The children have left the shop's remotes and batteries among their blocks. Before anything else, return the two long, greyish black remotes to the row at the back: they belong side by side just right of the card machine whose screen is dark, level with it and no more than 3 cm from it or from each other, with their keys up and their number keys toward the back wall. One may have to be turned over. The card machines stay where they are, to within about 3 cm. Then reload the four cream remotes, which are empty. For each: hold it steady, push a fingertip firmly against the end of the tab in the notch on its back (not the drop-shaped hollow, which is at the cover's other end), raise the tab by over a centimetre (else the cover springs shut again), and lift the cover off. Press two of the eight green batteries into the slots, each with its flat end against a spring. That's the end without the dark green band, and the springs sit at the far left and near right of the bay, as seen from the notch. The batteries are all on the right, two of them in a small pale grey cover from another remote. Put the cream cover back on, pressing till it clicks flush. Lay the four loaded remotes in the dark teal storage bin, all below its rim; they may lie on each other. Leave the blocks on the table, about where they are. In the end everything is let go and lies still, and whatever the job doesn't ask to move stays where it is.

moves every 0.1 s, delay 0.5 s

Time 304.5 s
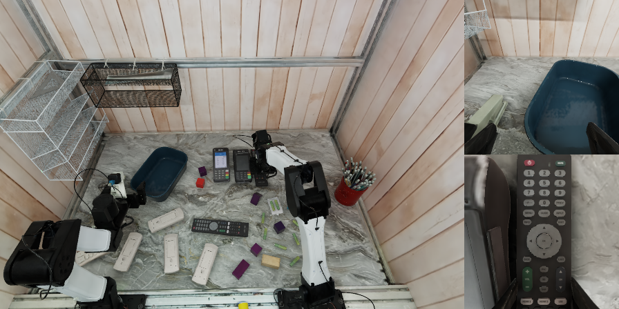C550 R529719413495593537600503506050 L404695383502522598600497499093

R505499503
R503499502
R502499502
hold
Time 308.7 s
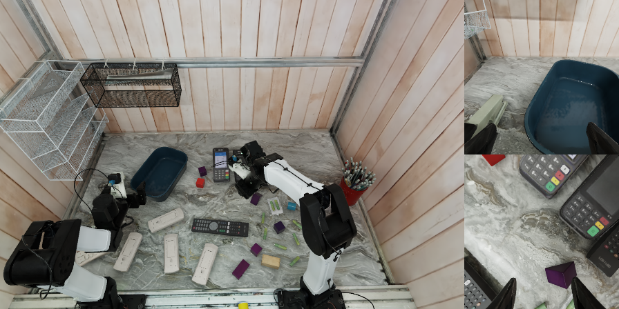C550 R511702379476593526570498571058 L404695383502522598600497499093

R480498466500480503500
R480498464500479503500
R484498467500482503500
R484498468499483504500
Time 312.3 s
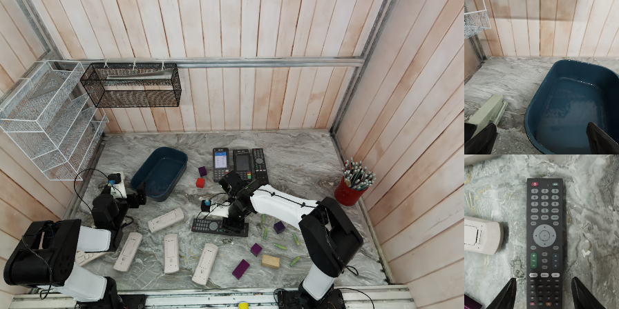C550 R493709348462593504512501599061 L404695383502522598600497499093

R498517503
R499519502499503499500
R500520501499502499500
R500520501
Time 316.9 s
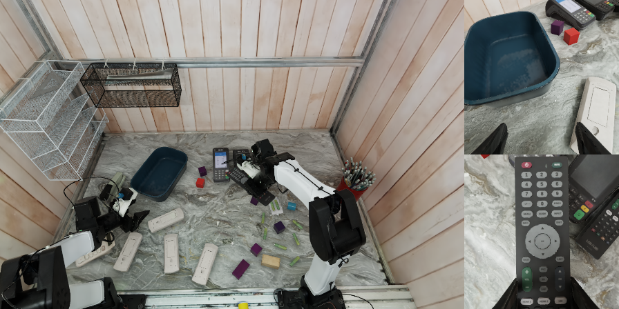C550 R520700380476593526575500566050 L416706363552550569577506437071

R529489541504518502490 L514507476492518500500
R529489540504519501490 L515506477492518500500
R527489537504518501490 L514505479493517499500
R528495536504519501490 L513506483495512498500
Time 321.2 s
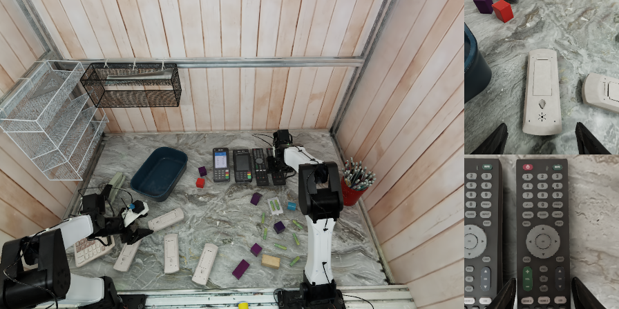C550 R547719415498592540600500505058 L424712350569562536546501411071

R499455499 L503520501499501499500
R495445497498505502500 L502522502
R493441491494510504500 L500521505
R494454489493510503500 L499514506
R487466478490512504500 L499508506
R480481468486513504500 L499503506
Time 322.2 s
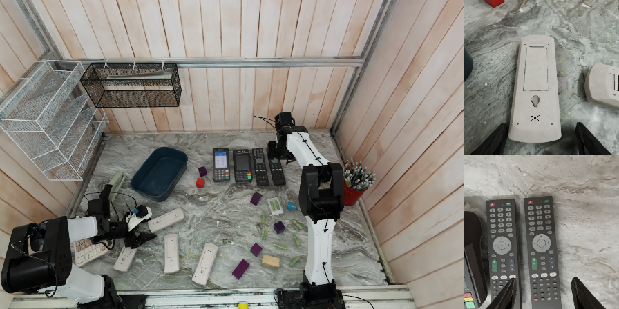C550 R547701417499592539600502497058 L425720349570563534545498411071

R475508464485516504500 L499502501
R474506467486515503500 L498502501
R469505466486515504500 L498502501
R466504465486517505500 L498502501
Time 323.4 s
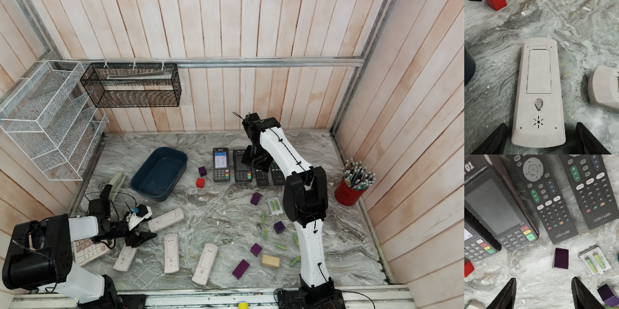C550 R521694394496599511590508457058 L426720350571561534545498411071

R480511475487512503500 L498502500
R483511476488511502500 L499502500
R487511479489508501500 L499502500
R491515481490506501500 L498502500
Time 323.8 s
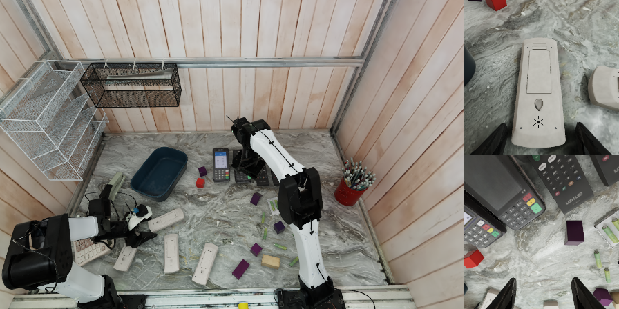C550 R511695385492600501582508443058 L426720350571561534545498411071

R494517484491505500500 L498502501
R495518485491505500500 L498502501
R494515488492504501500 L499502500
R494515488493504501500 L498502501
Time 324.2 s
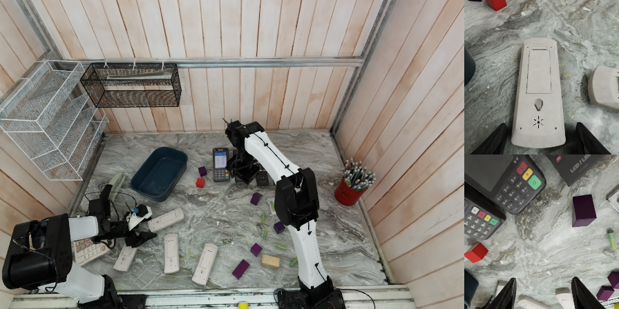C550 R505695381487599496575507434058 L426720350572561534545498411071

R494516488492503501500 L498502501
R495516488492503500500 L498502501
R495512489493502500500 L498502500
R496510489494501500500 L498502500
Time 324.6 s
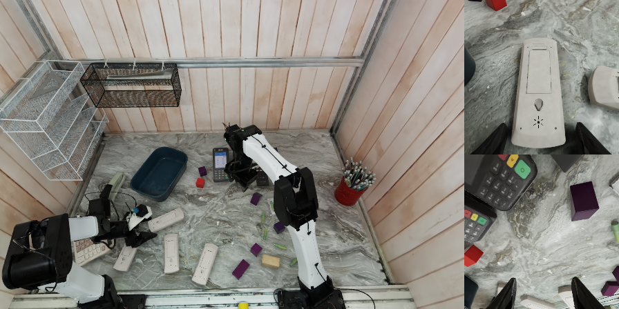C550 R504698379487599493572504430058 L426720350572561534545498411071

R497508489494501500500 L498502501
R497508489494500500500 L499502500
R497507489495500499500 L499502501
R498507489495500499500 L498502501
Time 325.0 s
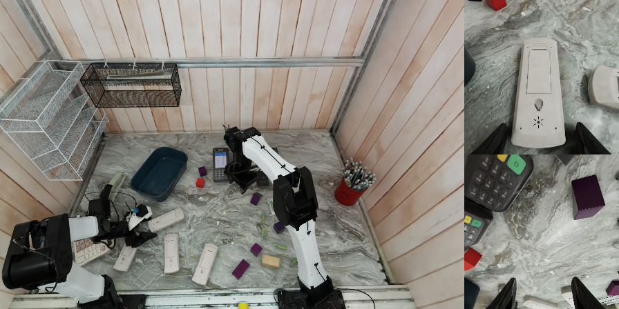C550 R503701378485598491569504428058 L426720350572561534545498411071

R499506490495500499500 L498502501
R499504493496500499500 L498502501
R501502495 L498502501
R501500496 L498502501
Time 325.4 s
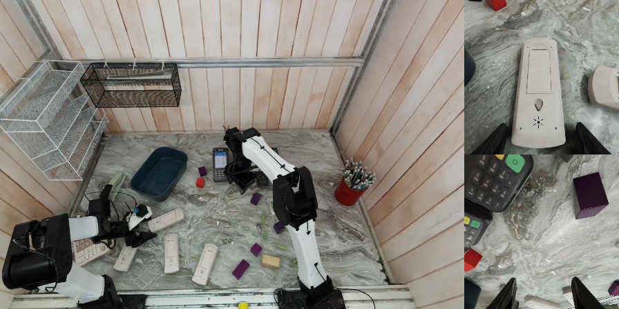C550 R503702378485598491568504427058 L426720350572561534545498411071

R501498498 L498502501
L498502501
L498502501
L498502500
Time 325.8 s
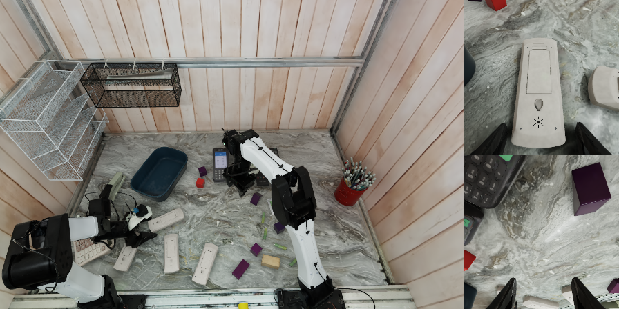C550 R502703376485598487568501427058 L426720350572561534545498411071

L498502500
L498502501
L499502500
L499502500
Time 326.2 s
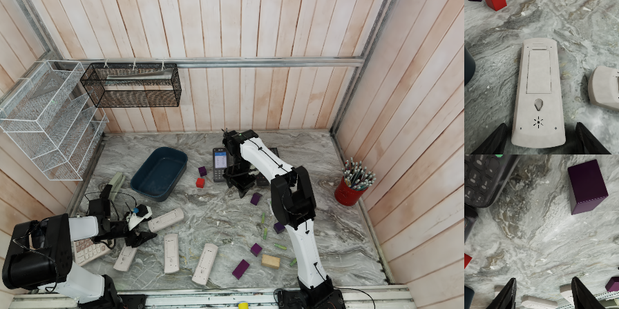C550 R503704376486598486568499427058 L426720350572561534545498411071

L498502501
L498502501
R500498501501500501460 L498502501500501502466
R500499501501500501460 L498502500500501502466
R499499501501500501461 L498502501500500502481
R500499501501500500481 L498502500499500502489
R499498501501500501495 L498502499498499502489
R499498501 L498501499498499502489
R499498501 L498501499
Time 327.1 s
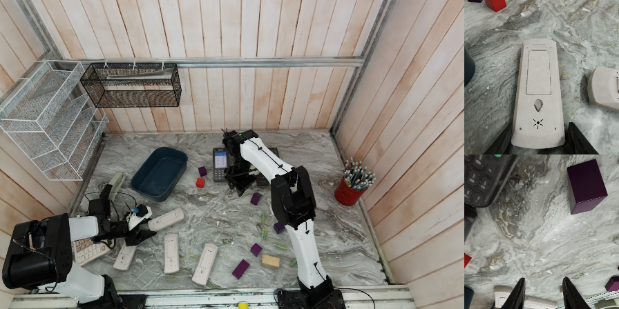C550 R503704375486598486568499427029 L426720350572560534544498410052

R500498501 L498501499
R500498501 L501487499499498501490
R500498500 L504472499499497501490
R500497500 L506463498499497500490
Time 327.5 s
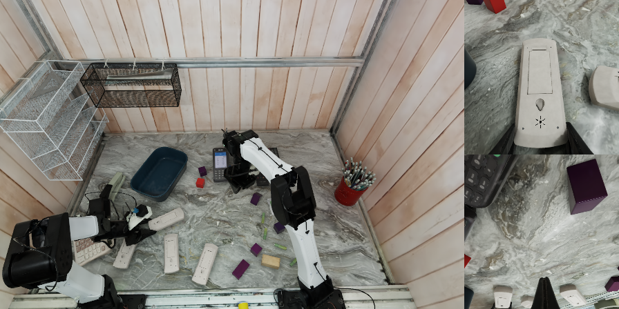C550 R503704375486598485568499427000 L426720350572560534543500410048

R500497500 L518461498499496496490
R500498501 L530465498499495493490
L543475496499494491490
L549483495499493490490
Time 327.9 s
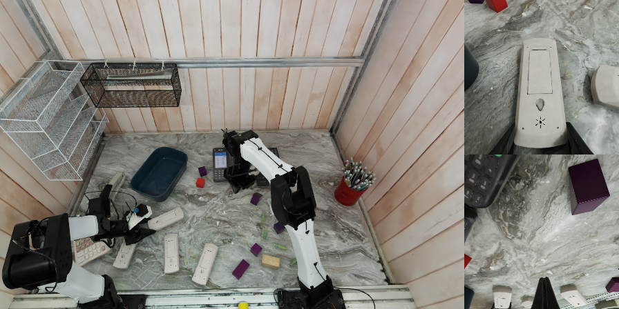C550 R503704376485598486568500427000 L425719351570563535544501410048

L550488498499491490490
L537486505501491491490
L537482510503490491490
L540481511504489490490
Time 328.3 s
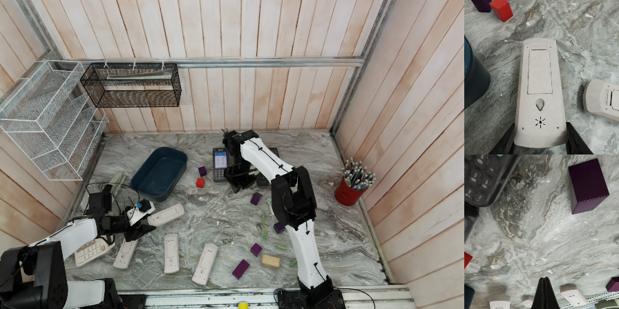C550 R502704376485598486568500427000 L429711350564567538547504412048

L549482507505491490490
L540483507505492490490
L538485509504491490490
L540488509504490490490
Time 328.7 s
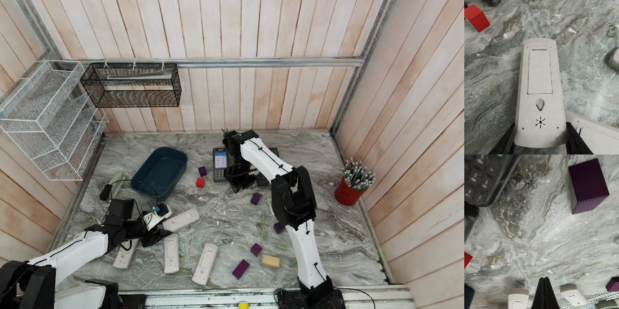C550 R502704376485598486568500427000 L442712346562569538551501414048

L549490506504490490490
L541485507504492490490
L533487512505492489490
L530489516506492487490
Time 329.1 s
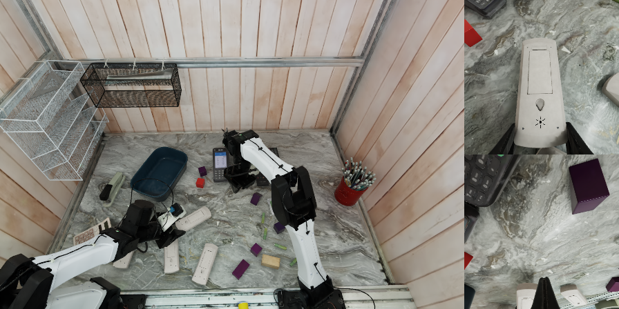C550 R502703376485598486568500427000 L454711346559568543557502418048

R490506490 L528501513506494487490
R482509483 L526506508505497488490
R477512478 L519510505503498489490
R481508483 L513507500501500491490
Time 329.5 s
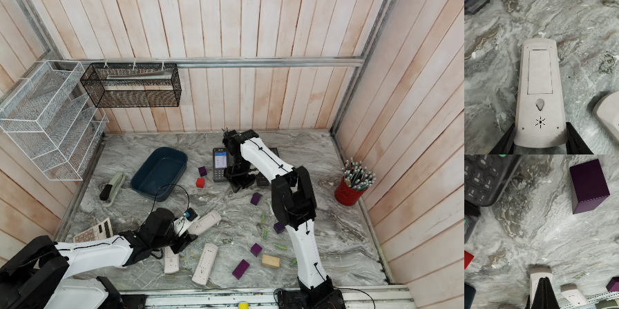C550 R502703376485598486568501427000 L464716344555570545562503421048

R485509490 L509503496499501493490
R490510495 L505503492498502495490
R491512495 L504503491497503497490
R490512495 L504503491497503497490
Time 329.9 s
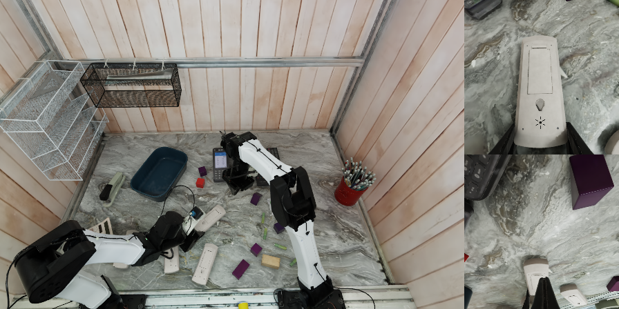C550 R500705373486598485569499428000 L469719348554565554568505427048

R490510495 L504503491496504497490
R492509496 L504503491497504497490
R493508496 L504503492497503498490
R494508495 L504503493497503498490
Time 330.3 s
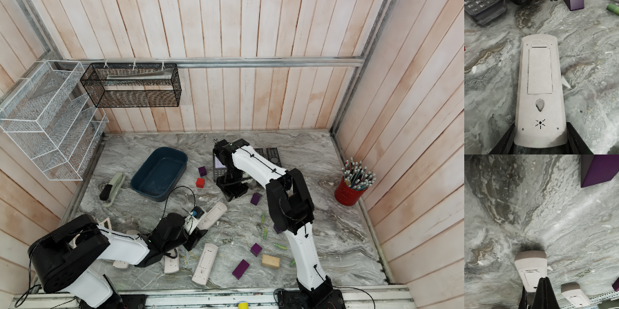C550 R496708368485598484569499428000 L471720350555561557570504429048

R493508495 L503503495497503499490
R495506496 L502503496
R496503498 L500503497
R497502499 L499502499
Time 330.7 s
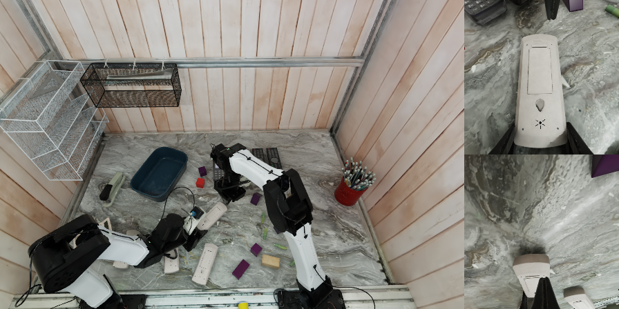C550 R494711367485598485569499427000 L471720350556561557570503429048

R498502498 L499502499
R499502498 L498502499
R499502498 L498502499
R499501498 L498502499
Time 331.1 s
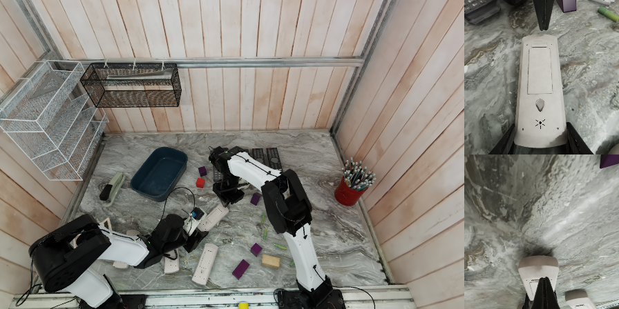C550 R492713366485598485569499427000 L472720349558560554568500427048

R498500499 L498502499
L498502499
L498502499
L499502499
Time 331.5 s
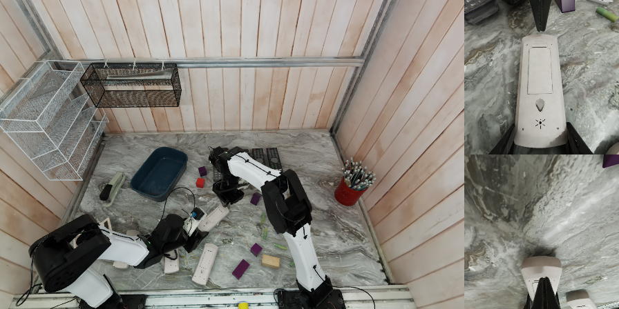C550 R492713366485598486568500427000 L472720348559560554568500427048

L499502499
L499502499
R500503500500499499504 L499502500
R499505500502499498500
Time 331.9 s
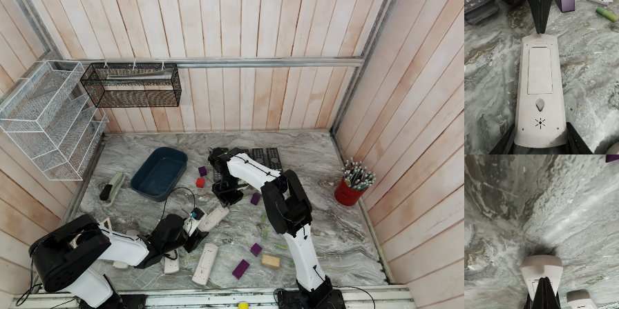C550 R492713366485598486568501427000 L472720348559560554568500426048

R498508500503499497500
R498511500503499495500
R499510502504499495500
R501508504503499496500
R503508504502500497500
R504507504501500497500
R504507503501500497500
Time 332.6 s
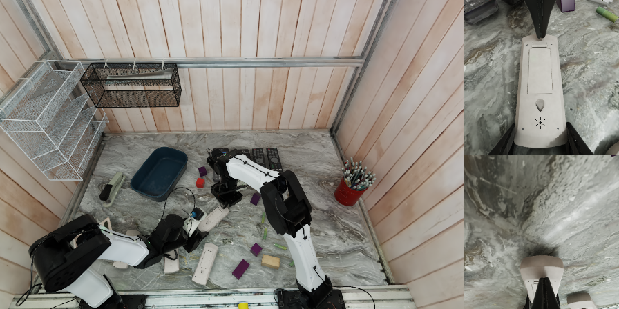C550 R491714365485598487569500428000 L472720348559560554568500426048

R504506503501500497500
R504506503501500497500
R504506502
R503505501
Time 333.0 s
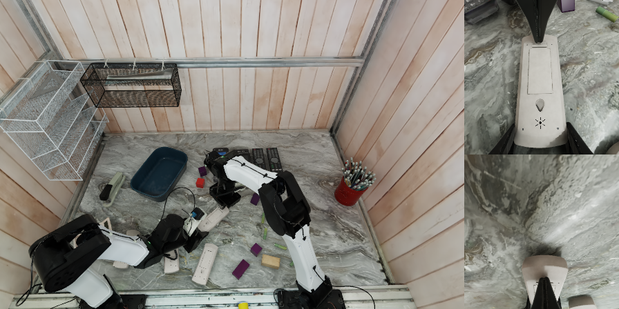C550 R490715365487598489570501428000 L472720348559560554568500426048

R502505500
R501505499
R501505499
R501504499
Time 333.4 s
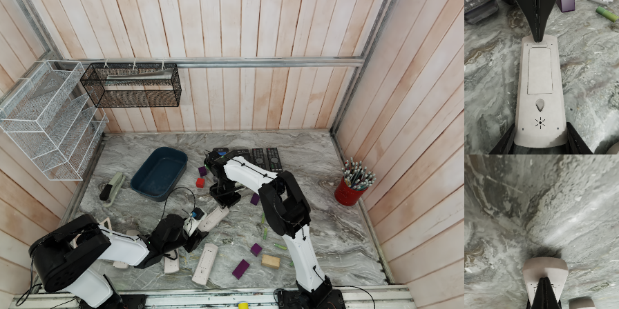C550 R490715366488599490570502428000 L472720348559561554568500426048

R500504499
R500503499
hold
hold
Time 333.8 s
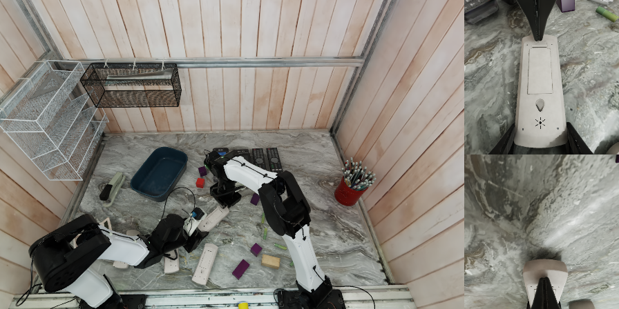C550 R491715366489599491570501428000 L472720348559561554568500426048

hold
hold
R493500493498499502500
R486500486496498503500
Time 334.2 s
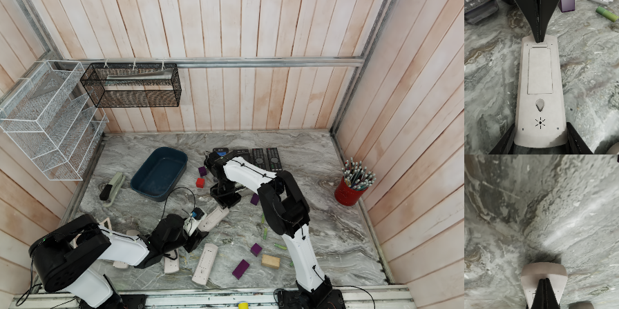C550 R491716366489599490570500428000 L472720348559561554568500426048

R477500476493496505500
R472500470491495507500
R471500468490494508500
R471499469490494508500
R471498469490494508500
R471496469490495508500
R471494469489495509500
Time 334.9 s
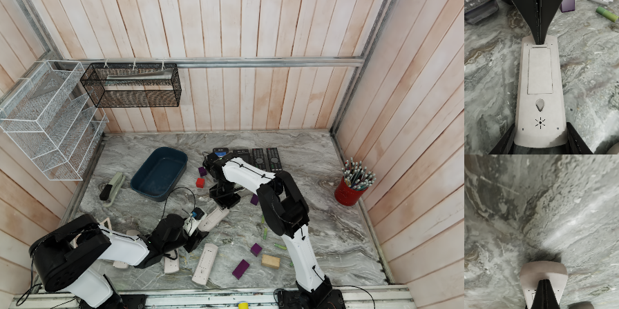C550 R490717365490599490570500429000 L472720348559561554568500426048

R471492469489495509500
R471490468489495509500
R471488468489495509500
R471487468489495510500
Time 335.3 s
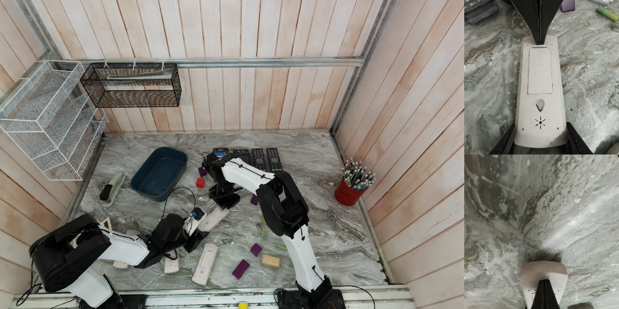C550 R490717365491599491570500429000 L472720348559561554568500426048

R473487471490495509500
R476488475491496508500
R479489477492496508500
R481491480492497508500
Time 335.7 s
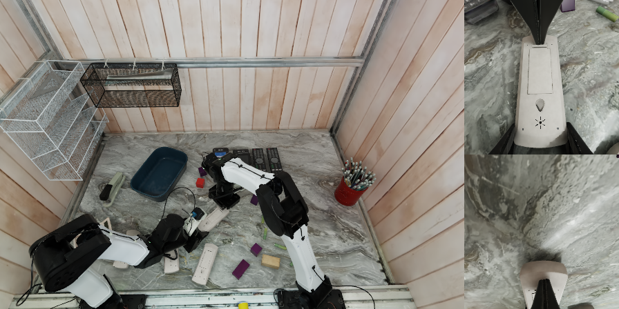C550 R490717365492599491570499429000 L472720348559561554568500426048

R482493482493497507500
R484494484494498507500
R486494486494498506500
R488495488495498506500
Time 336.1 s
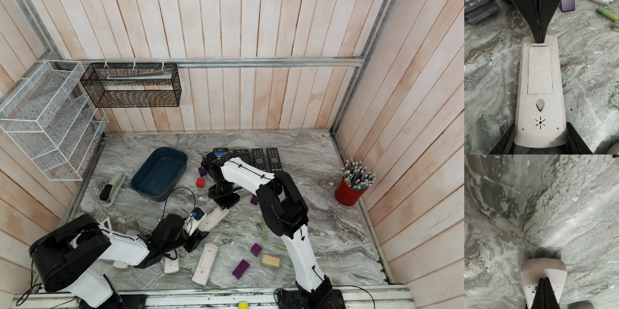C550 R490716365492599491570499429000 L472720348559561554568500426048

R488495488495498506500
R488495488495498506500
R488495488495498506500
R488495488495498506500
R488496488495499506500
R488496488495499505500
R488496489495499505500
R489496489495499505500
R489496489495499505500
R489496489495499505500
R489496489495499505500
R489496489495499505500
R489496489495499505500
R489496489495499505500
R489496489495499505500
R489496489495499505500
R489496489495499505500
R490495490495499505500
R490493490495499506500
R491491491495499505500
R492488492496500505500
R493487494496500504500
R494486495497500504500
R498484499498501503500
R502483504500501502500
R502485504
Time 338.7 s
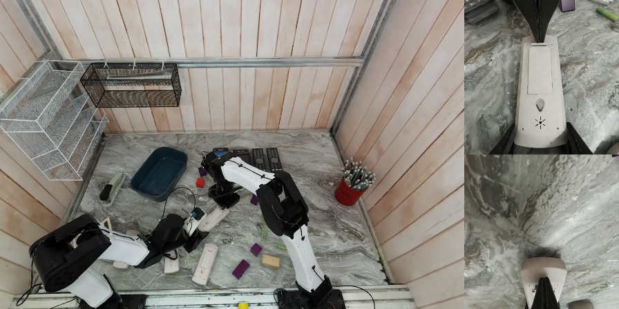C550 R490715365492599491570499429000 L472720348559561554568500426048

R503489504
R504492505
R504493505
R504493505
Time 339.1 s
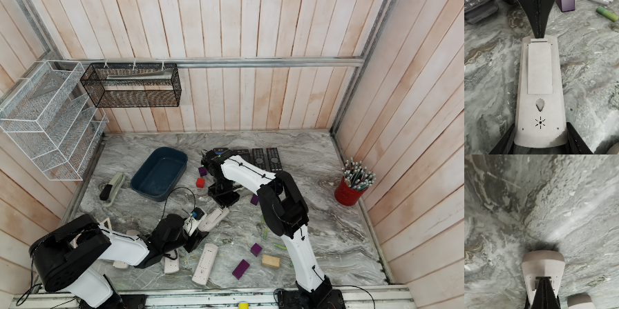C550 R490713365491599489570498428000 L472720348559561554568500426048

R504493505
R504493505
R504494505
R504496506
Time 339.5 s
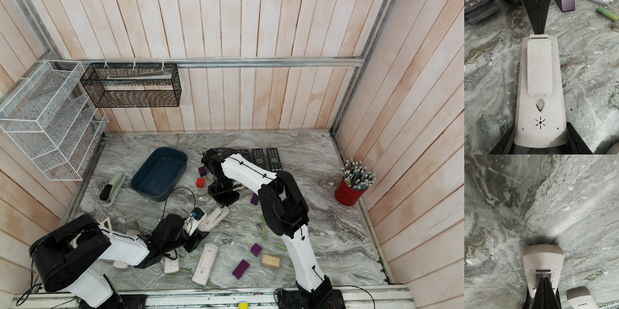C550 R489712364490599488570498428000 L472720348559561554568500426048

R505498507
R506499508503501498500
R506500509504501497500
R506501508503501497500
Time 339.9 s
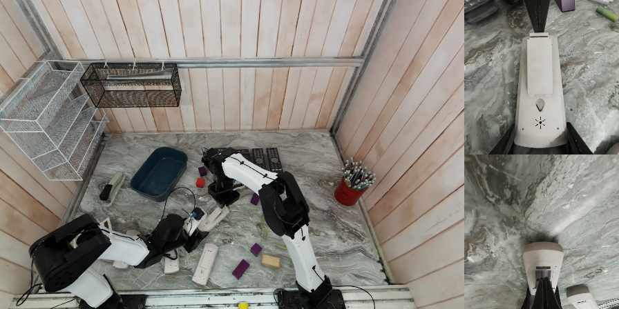C550 R489710364488599487570499428000 L472720348559561554568500426048

R505500508503501498500
R505501506503501498500
R503502503
R502502502
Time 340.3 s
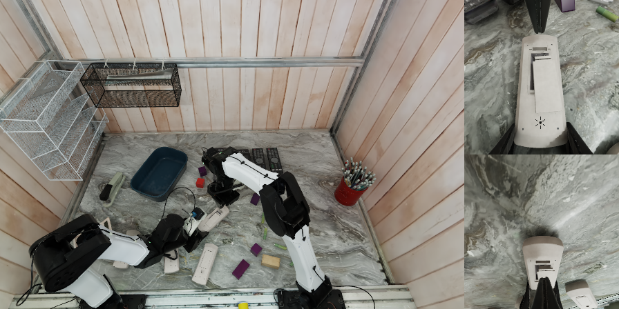C550 R488710363487598486570499429000 L472720348559561554568500426048

R501501501
hold
hold
hold
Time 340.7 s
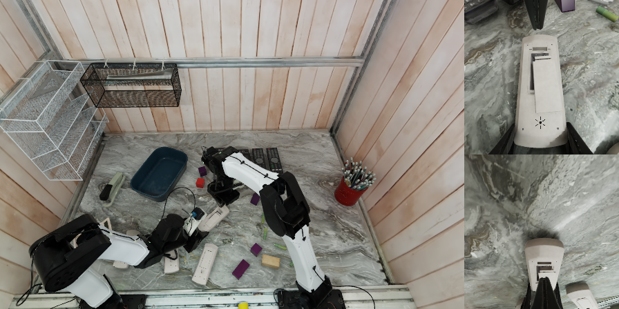C550 R489709364488599488570500429000 L472720348559561554568500426048

hold
hold
hold
hold
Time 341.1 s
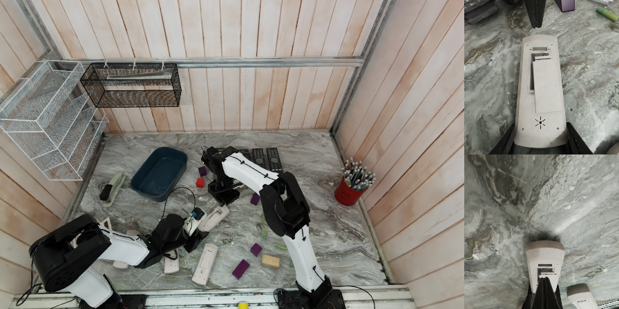C550 R489709365489599489570500429000 L472720348559561554568500426048

hold
hold
hold
R492501492501498501535
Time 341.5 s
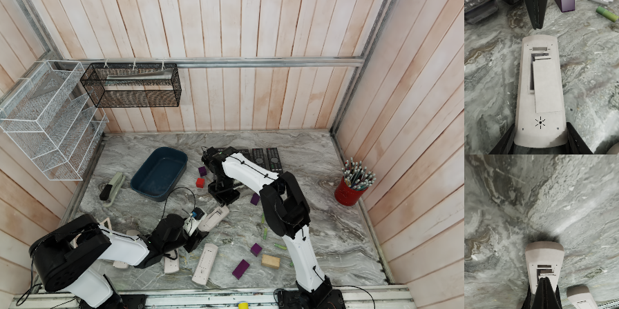C550 R489710365489599489570500429000 L472720348559561554568500426048

R486501486502496502535
R483500483502495503521
R480499483503495503500
R481499487503496503500
R486500491502498503500
R489502494501498502500
R491503494
R492502495
